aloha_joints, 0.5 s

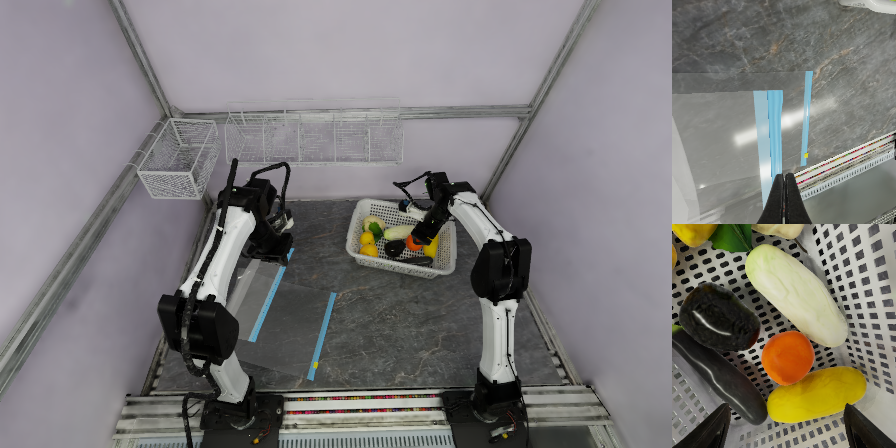R joints 7 130 121 -69 -4 -46, 489 -230 110, 21 11 -97, 79 -60 10, 83. L joints -10 99 105 -91 15 4, 305 205 233, 2 -27 -96, -26 -93 26, 3. Camera -116 78 886, 64 -2 -77, -2 -100 0
[-0.175, 1.732, 1.829, -1.591, 0.268, 0.069, 0.03, 0.119, 2.272, 2.116, -1.198, -0.072, -0.802, 0.87]

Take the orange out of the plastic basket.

[-0.169, 1.716, 1.827, -1.590, 0.281, 0.069, 0.00, 0.119, 2.272, 2.116, -1.198, -0.072, -0.802, 0.88]
